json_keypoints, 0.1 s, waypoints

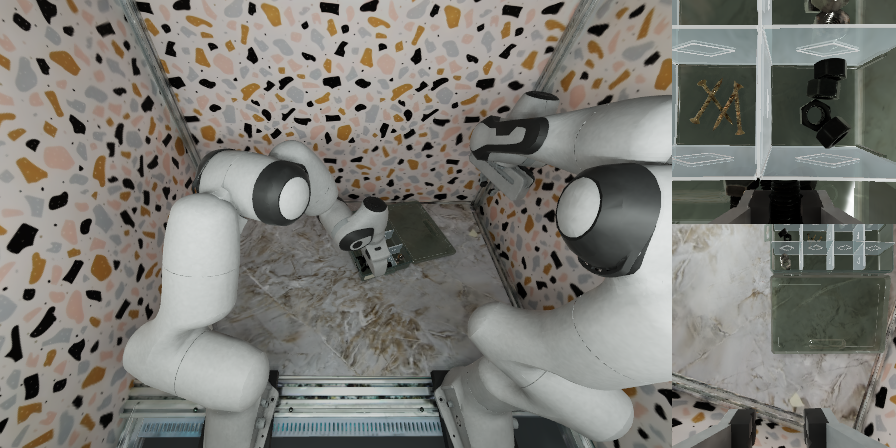R 502 -404 322, 0 1 -100, 94 33 1, 27. L 421 -54 47, 0 -1 -100, -94 -33 1, 15. Camera -131 68 894, 65 -1 -76, 0 -100 1
{"right": {"points": [501.6, -404.7, 442.5, 479.8, -411.8, 322.4, 524.4, -396.1, 322.6]}, "left": {"points": [421.1, -53.0, 166.9, 404.2, -60.2, 47.1, 437.2, -48.6, 46.8]}}

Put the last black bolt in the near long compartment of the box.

{"right": {"points": [502.4, -403.7, 442.7, 480.3, -411.9, 322.7, 524.6, -396.1, 322.7]}, "left": {"points": [421.6, -54.7, 167.0, 397.3, -62.7, 47.1, 444.6, -46.0, 46.9]}}
